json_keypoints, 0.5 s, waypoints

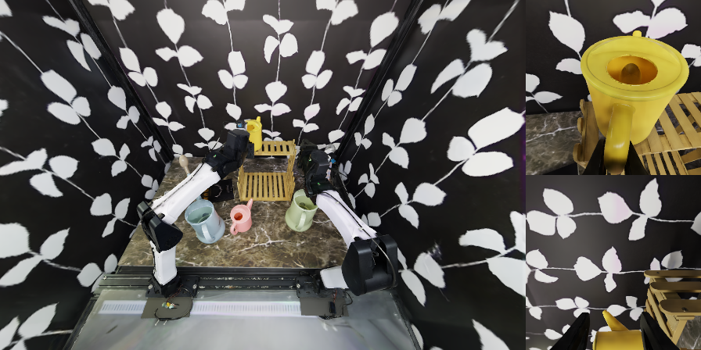R 484 -245 354, 100 0 0, 0 1 -100, 49. L 499 16 349, 93 -11 -36, -11 -99 1, 16. Camera -55 -58 799, 64 -1 -77, 0 -100 1
{"right": {"points": [363.8, -244.9, 354.3, 483.8, -244.8, 389.0, 483.8, -244.3, 319.8]}, "left": {"points": [388.1, 28.6, 392.3, 497.3, -2.2, 349.3, 501.3, 33.2, 349.0]}}

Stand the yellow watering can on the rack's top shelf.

{"right": {"points": [363.8, -244.9, 354.4, 483.8, -244.8, 389.6, 483.8, -244.3, 319.3]}, "left": {"points": [381.0, 33.3, 393.7, 490.4, 9.5, 349.3, 492.9, 29.3, 349.3]}}
